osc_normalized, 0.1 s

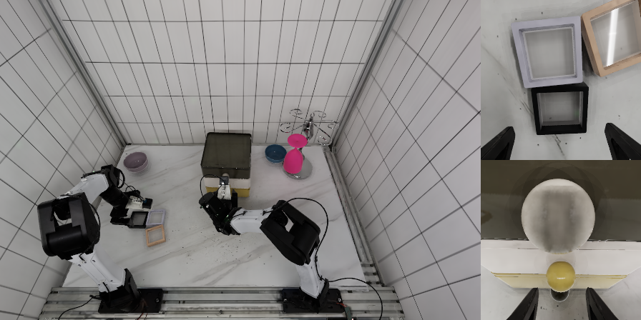R 379 -5 101, 90 -5 -42, -5 -100 1, 50. L 299 372 62, -1 -17 -99, -100 3 0, 91. Camera -127 -62 902, 65 0 -76, 0 -100 0

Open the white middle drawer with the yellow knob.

[0.018, -0.003, 0.002, 0.000, -0.004, -0.003, -0.09, 0.000, 0.000, 0.000, 0.000, 0.000, 0.000, -1.00]
